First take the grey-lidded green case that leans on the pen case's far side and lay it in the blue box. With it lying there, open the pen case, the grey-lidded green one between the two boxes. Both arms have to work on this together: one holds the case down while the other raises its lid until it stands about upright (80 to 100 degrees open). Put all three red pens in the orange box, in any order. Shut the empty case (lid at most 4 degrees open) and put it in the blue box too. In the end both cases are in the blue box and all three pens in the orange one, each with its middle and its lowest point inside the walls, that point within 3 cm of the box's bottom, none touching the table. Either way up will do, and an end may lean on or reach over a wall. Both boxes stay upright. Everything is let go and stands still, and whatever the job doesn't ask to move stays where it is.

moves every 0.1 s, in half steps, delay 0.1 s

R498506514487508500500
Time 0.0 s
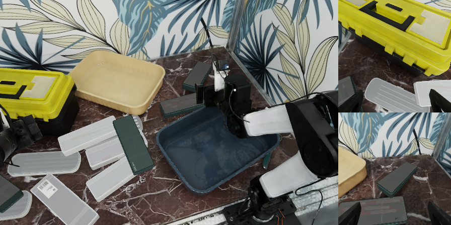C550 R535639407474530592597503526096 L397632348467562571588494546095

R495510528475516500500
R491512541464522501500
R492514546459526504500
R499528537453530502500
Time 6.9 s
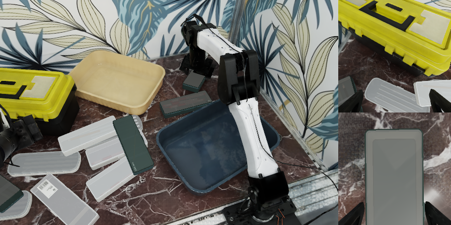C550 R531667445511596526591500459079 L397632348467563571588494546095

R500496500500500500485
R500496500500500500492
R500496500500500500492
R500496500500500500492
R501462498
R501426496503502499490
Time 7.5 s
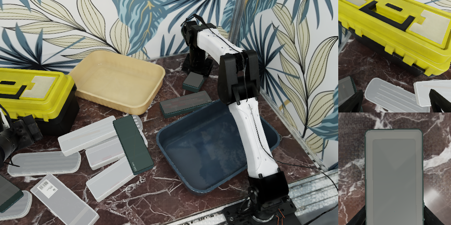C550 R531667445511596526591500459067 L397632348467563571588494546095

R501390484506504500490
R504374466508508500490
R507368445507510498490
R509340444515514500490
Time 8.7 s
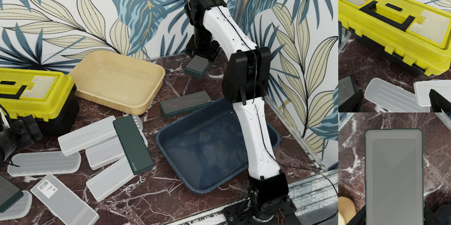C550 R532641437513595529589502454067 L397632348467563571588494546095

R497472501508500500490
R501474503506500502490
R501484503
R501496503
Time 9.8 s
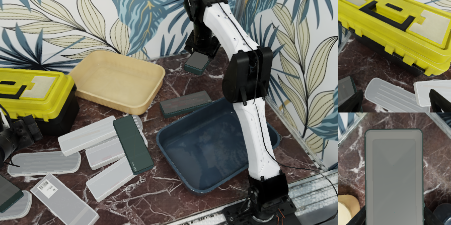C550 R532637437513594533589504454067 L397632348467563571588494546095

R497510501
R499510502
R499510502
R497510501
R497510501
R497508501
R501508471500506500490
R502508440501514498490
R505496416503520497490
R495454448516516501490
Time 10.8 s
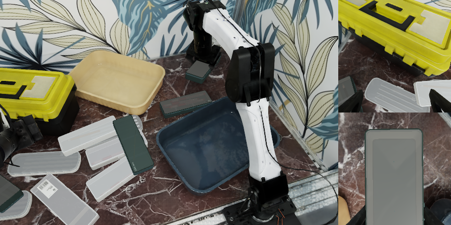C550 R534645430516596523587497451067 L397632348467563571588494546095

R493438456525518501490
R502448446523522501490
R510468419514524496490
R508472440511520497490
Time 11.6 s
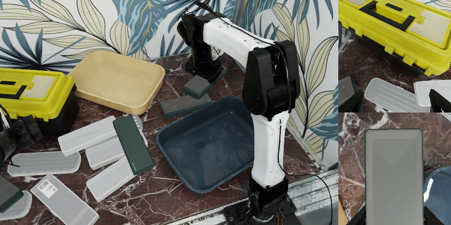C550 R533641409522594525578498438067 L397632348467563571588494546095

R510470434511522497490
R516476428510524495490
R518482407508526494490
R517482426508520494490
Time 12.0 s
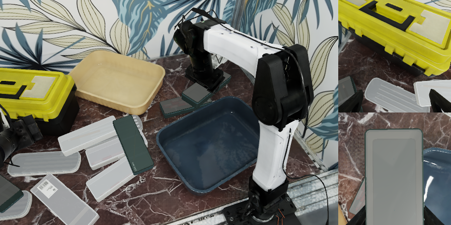C550 R533640398525594525573500431067 L397632348467563571588494546095

R519478424508522494490
R523482421507524492490
R524486403503526490490
R523486421502520492490
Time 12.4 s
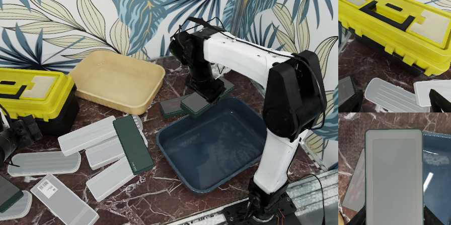C550 R532639387527593525566501425067 L397632348467563571588494546095

R526498424504522493490
R528516423505522491490
R528530410503522490490
R523546434505518491490
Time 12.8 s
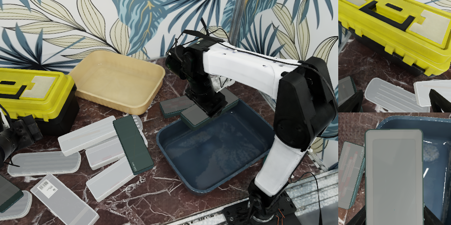C550 R533641375531593522560499420067 L397632348467563571588494546095

R521560460508516494490
R516572482509512497490
R511552493509508499490
R506550500509504499490
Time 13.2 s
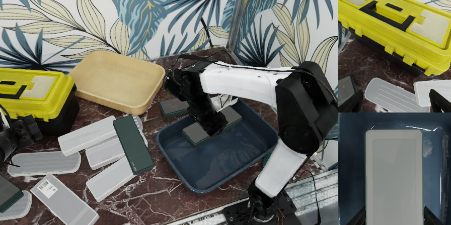C550 R536652368535592519555496416067 L397632348467563571588494546095

R503552503509502499490
R509560499504500495490
R509554497504500495490
R506534500506500495490
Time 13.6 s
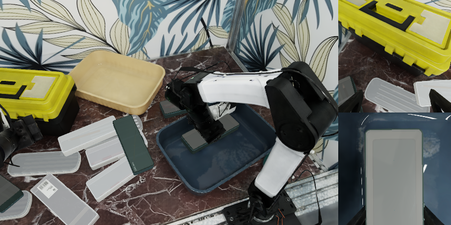C550 R535661368534592520554499416067 L397632348467563571588494546095

R509526499506500495490
R509524497504500495490
R513526493502500492490
R515524492500500492490
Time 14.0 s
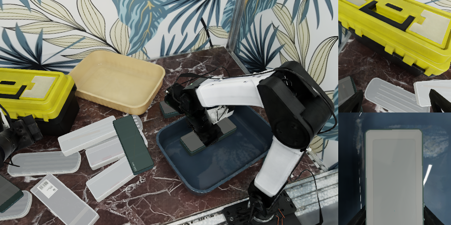C550 R534665369532592521553501415067 L397632348467563571588494546095

R515522492500500492490
R515520492500500492490
R518520491500500492490
R518516489500500492490
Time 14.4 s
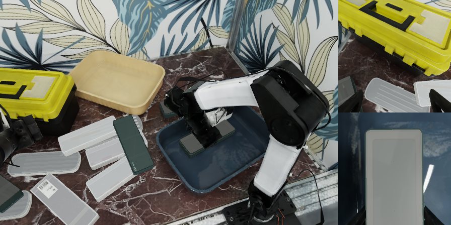C550 R534668369532592521553501415067 L397632348467563571588494546095

R518510489500500492490
R516508488499500491490
R517508486498500493490
R517508486496500492490
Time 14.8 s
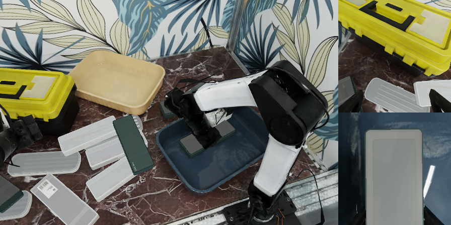C550 R534669370533592523553502415067 L397632348467563571588494546095

R515506486496500492490
R510504487495500496490
R509504486
R506502487
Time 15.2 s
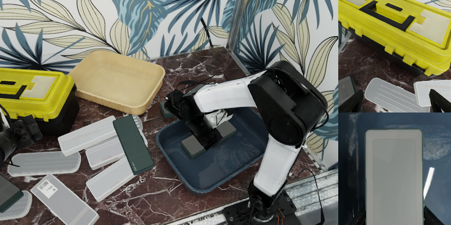C550 R536670369535591524554502416067 L397632348467563571588494546095

R505502489
R505502489
R505502489
R505502489
R504502489496500499514
R504502489496500499514
R502500492496500499511
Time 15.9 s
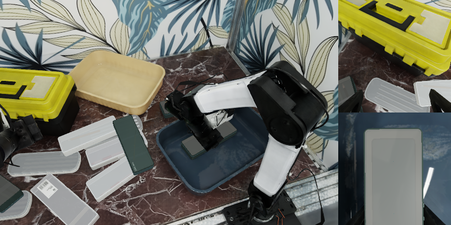C550 R536670368536591522554499416074 L397632348467563571588494546095

R493494508
R490492512
R490492513
R493456510
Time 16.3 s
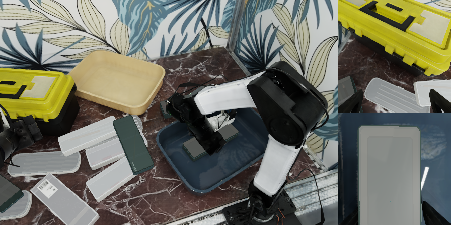C550 R537671366537591520553497415079 L397632348467563571588494546095

R493422508506500502500
R496384505506500502500
R502362501
R501364517500502500500
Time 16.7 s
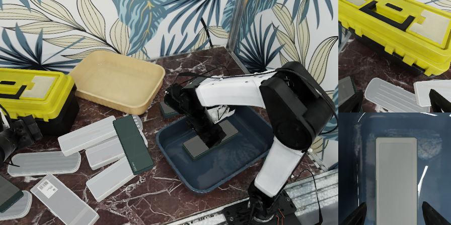C550 R535660368534591522553500416079 L397632348467563571588494546095

R500376534496506501500
R495422555494510500500
R494466565489512501500
R491500570485510500500
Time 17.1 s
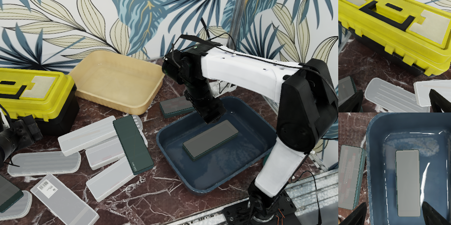C550 R532640376531592523550505413079 L397632348467563571588494546095

R490508551489506501500
R486506558494504505500
R482510564496506507500
R476514585496510507500
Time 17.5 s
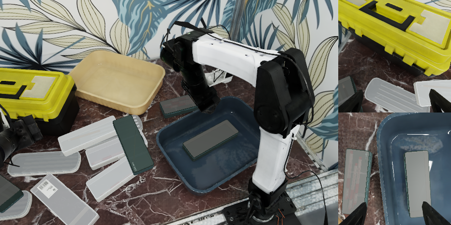C550 R529641384531594516545500411079 L397632348467563571588494546095

R484516564496506505500
R486526558496506505500
R487534557496506505500
R482542572498508508500
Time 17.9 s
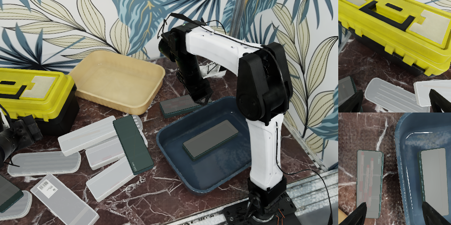C550 R526644394529595512541499409079 L397632348467563571588494546095

R485540560498506506500
R491540548498506506500
R491532543503504505500
R491532543503504505500
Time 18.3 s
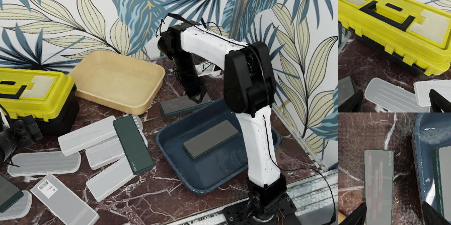C550 R523650402527596508537497407079 L397632348467563571588494546095

R491532541505504506500
R494530538505504506500
R496524534505502506500
R495522536505502504500
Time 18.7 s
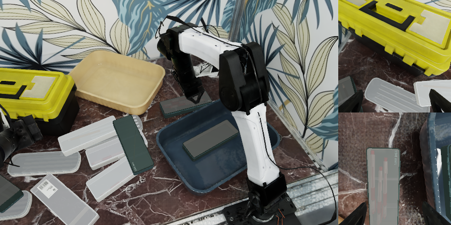C550 R522654405526596506536496407079 L397632348467563571588494546095

R495520536505502504500
R496522534505502504500
R496522532505502504500
R499518529505502504500
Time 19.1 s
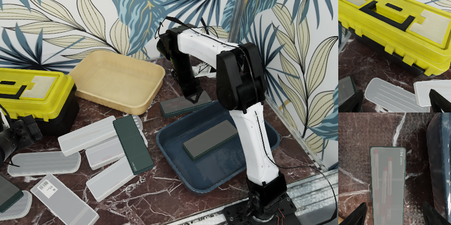C550 R521656407525597506535497407079 L397632348467563571588494546095

R500514525506502502500
R501510523
R502508521
R502508521
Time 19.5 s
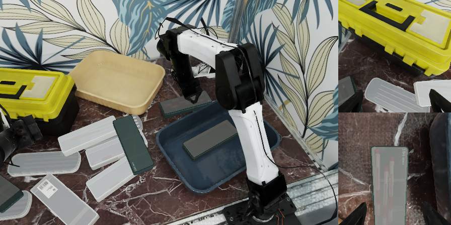C550 R521657408525597506535497406079 L397632348467563571588494546095

R502510520
R503508518
R502504513
R501500509
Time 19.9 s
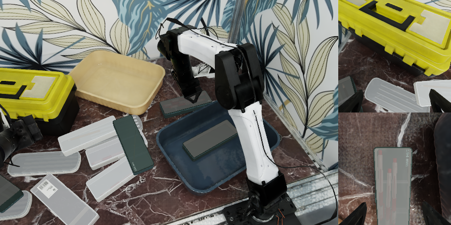C550 R521658409524597507534498406079 L397632348467563571588494546095

R501498504
hold
hold
hold
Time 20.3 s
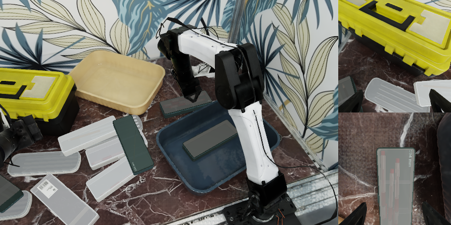C550 R521658410524597508534500406079 L397632348467563571588494546095

R499510497495500509500
R495522494492502520500
R494536492491502522500
R493542489492502520500
R486532491495500515500
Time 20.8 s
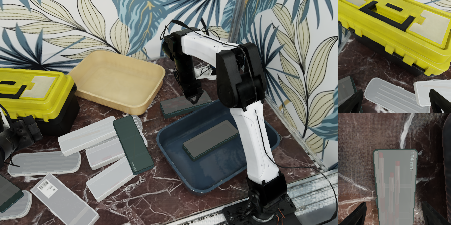C550 R522662410520598505533498406079 L397632348467563571588494546095

R483516495500498515500
R485512495501498511500
R490514493500500508500
R490512493500500508500
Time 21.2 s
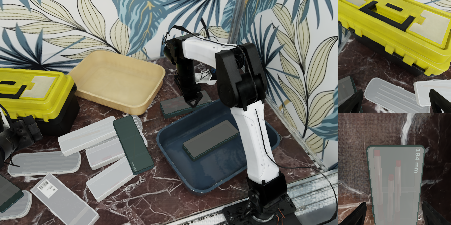C550 R521666410516599504533499406079 L397632348467563571588494546095

R492512493498500506500
R492514491498500506500
R493514489496500505500
R495514488496500505500
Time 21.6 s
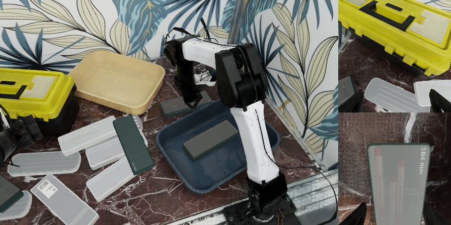C550 R521668411515599506533500406079 L397632348467563571588494546095

R495510488496500505500
R495508488496500505500
R495504488496500505500
R495504488496500505500
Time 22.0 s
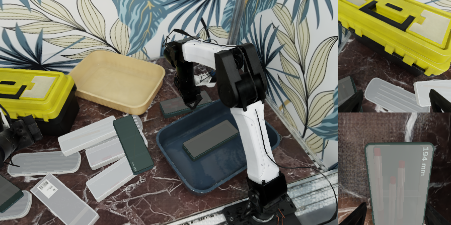C550 R521669411515599506533501406079 L397632348467563571588494546095

R495502488494500505500
R495500490
R495496494
R499496496
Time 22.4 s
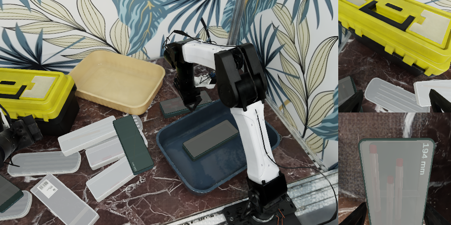C550 R520670410513599504533499406079 L397632348467563571588494546095

R501496496
R501496496
R503496497
R503496499
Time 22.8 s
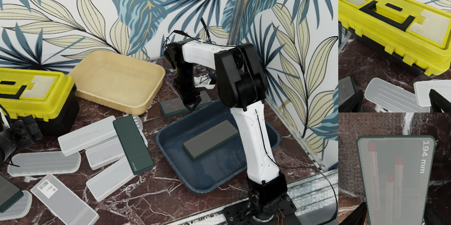C550 R520670409513599504533499406079 L397632348467563571588494546095

R503496499
R502496501
R500496500
R499496502
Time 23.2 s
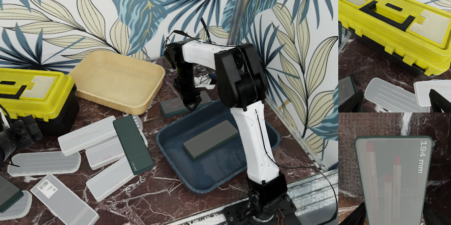C550 R520670409513599503533498406079 L397632348467563571588494546095

R499496502
R499496502
R499496502
R499496502
R499496502
R499496502
R499496502
R499496502
R499496502502500501482 L531496495502514501500
R499496502503500499482 L560494489504528501500
R499498502503500499490 L565494487504530501500
R512496521502490501495 L574492483504536501489
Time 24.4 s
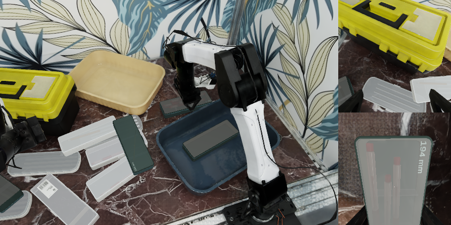C550 R520670409513599503533498406067 L402632347472562574591493541095

R528494538502482501495 L580494485501538503489
R529494542502480501495 L572500485499536502493
R534498551502476501505 L577502488501538503500
R536508547499470497500 L581502490501538504500
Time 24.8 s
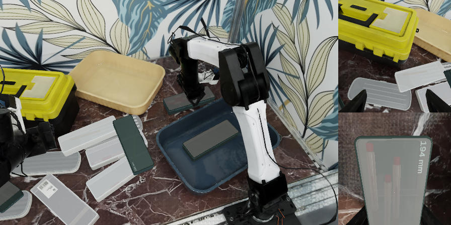C550 R524668414511599506538501408067 L413630346485559579597492524085

R530516537497472497500 L576502492501536504500
R537526537495470496500 L580498500503536503493
R542534534493470496500 L578500505503536503493
R539538531493470496500 L577500507505534504500
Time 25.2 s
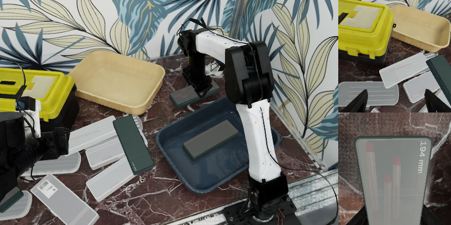C550 R529665420510599509549503413067 L425630345499559580600493506080

R540536531492470498500 L582502519506536502500
R539536531494470498500 L583500528508534502500
R538534533496470499500 L587500536510536501500
R524534524496478501500 L589494544512534502500
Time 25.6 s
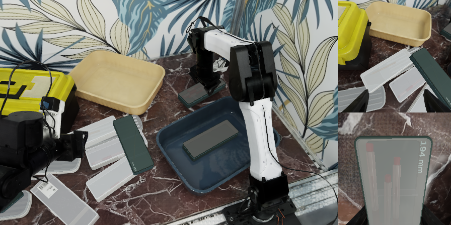C550 R537666424511599509560501420067 L437633347512561579599494489079

R507534519496484501500 L586484554515532498500
R493534515497490501500 L585478562515532498500
R490534512497494501500 L565464554518524497500
R491532510 L566462556520522496500
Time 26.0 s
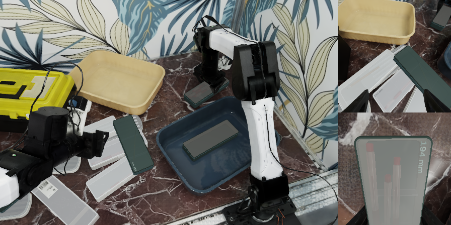C550 R541666426511599509564499424067 L449638353523562575596495474079

R491532510 L569466559518524495500
R491528508 L581474569516526497500
R492516506 L562474555516522497500
R494502505 L565472554516522497500
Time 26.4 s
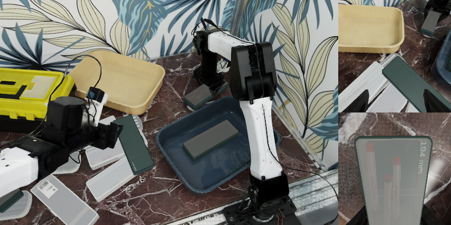C550 R540670426511599507565498424067 L458639361531561573593495464079

R495500503 L569474555516524497500
L582478565516528497500
L566480550514522496500
L567480548514524496500
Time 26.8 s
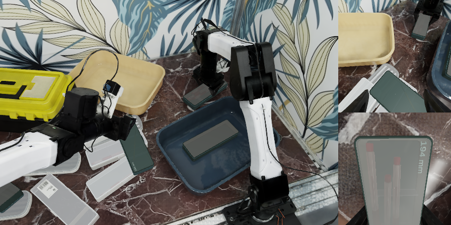C550 R540670427511599507565499424067 L467640369538559571589496455079

L571480554514524496500
L584482566514528496500
L567484548511524497500
L565486546511524497500
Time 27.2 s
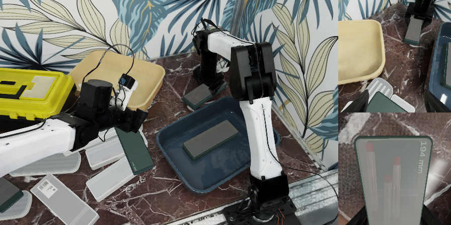C550 R540670427510599507565499424067 L476641377545558568585496447079

L569486547511524497500
L584490560511528497500
L568494542509524499500
L565498539509524499500
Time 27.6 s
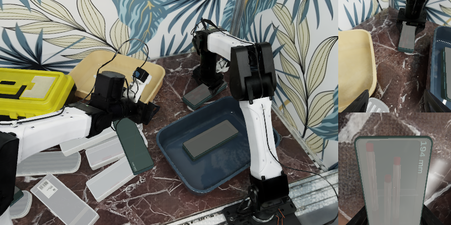C550 R540670427510599507566499425067 L486642385552555565579497439079

L567502540506524500500
L578506552506526500500
L583520551504524501500
L578532545502522501500
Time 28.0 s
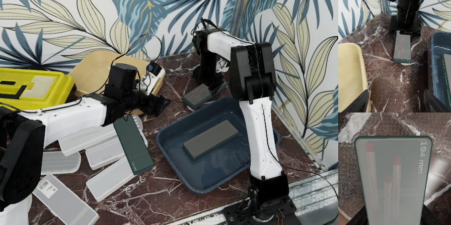C550 R540670427510599507566499425067 L495643393558553562573499432079

L568534536499518502500
L565540535499514502500
L559538533499510502500
L555536532502508501500
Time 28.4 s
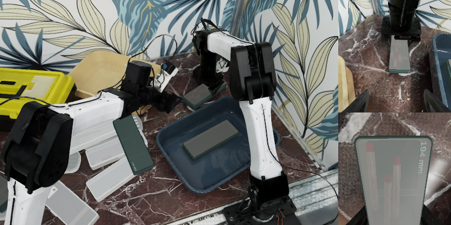C550 R540670427510599507566499425067 L505648401562553558569499428079

L538528518499506502500
L531524514
L527520515
L529516520
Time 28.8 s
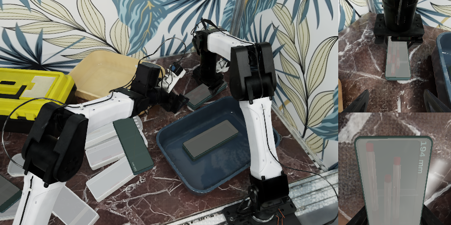C550 R540670427510599507566499425067 L510653405563553557568499426079

L527522515
L522524511
L520522508
L520518510
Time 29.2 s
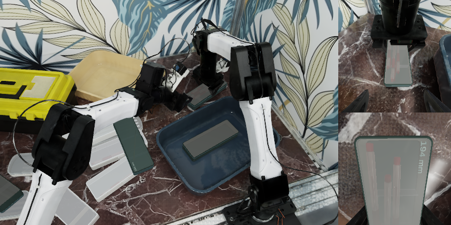C550 R540670427510599507566499425067 L513655407563553557567499426079

L520516510
L518516510
L515516507
L511514504
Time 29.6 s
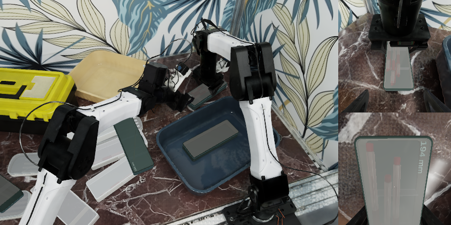C550 R540670427510599507566499425067 L515656409563553557567499426079

L508512500
L508508500
L508508500
L508506500
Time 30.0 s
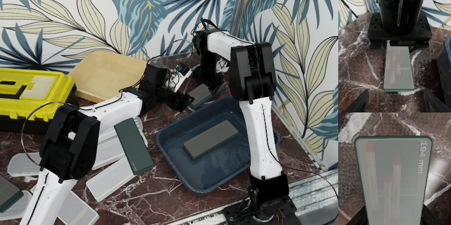C550 R540670427510599507566499425067 L515657409563553556567499426079

L504506499
L503504499
hold
hold
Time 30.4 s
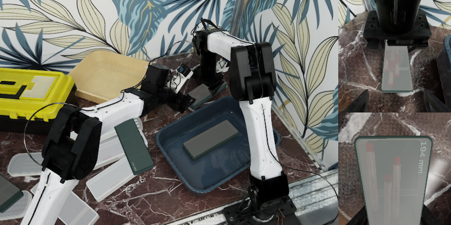C550 R540670427510599507566499425067 L516658409563554556567499425079

hold
L502524501
L504544501
L504546501
L506550502
L506542500
L508536500
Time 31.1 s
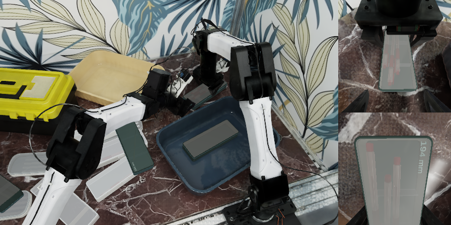C550 R540670427510599507566499425067 L517665409563555556567499426079

L508532500
L506522500
L506518502
L507514504
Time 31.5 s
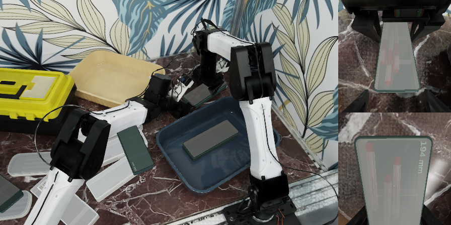C550 R540670427510599507566499425067 L518669409563555555567499425079

L508514507
L510512509
L513508512506500495500
L510502509
